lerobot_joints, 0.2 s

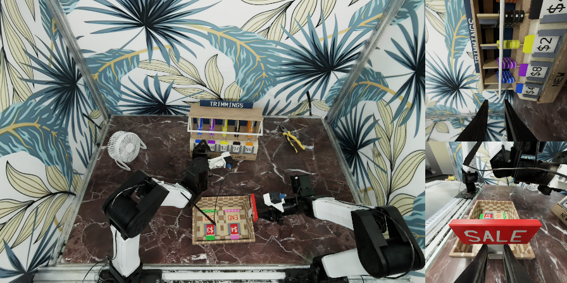R joints 9 83 27 -7 -72 -64, 199 -108 95, -4 96 -26, 100 5 3, 21. L joints -40 109 48 59 -36 90, 439 74 163, 100 -6 -7, -7 0 -100, 24. Camera -115 58 879, 62 -2 -78, -1 -100 2
{"right_j1.pos": 8.9, "right_j2.pos": 82.8, "right_j3.pos": 26.7, "right_j4.pos": -7.0, "right_j5.pos": -72.2, "right_j6.pos": -64.2, "right_grip.pos": 24, "left_j1.pos": -39.6, "left_j2.pos": 108.8, "left_j3.pos": 47.7, "left_j4.pos": 59.1, "left_j5.pos": -36.3, "left_j6.pos": 89.7, "left_grip.pos": 27}

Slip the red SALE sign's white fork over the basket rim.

{"right_j1.pos": 8.8, "right_j2.pos": 85.3, "right_j3.pos": 24.8, "right_j4.pos": -3.1, "right_j5.pos": -72.1, "right_j6.pos": -64.2, "right_grip.pos": 12, "left_j1.pos": -39.6, "left_j2.pos": 108.8, "left_j3.pos": 47.7, "left_j4.pos": 59.1, "left_j5.pos": -36.3, "left_j6.pos": 89.7, "left_grip.pos": 27}
